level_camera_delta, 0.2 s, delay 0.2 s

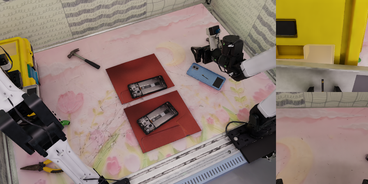R 285 742 685, -38 39 84, 92 2 40, 91. L -400 642 373, -3 100 7, 94 0 35, 25. Camera 837, 0 86 52, 100 0 0

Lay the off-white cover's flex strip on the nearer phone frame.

R500500500 L500500500500500500496
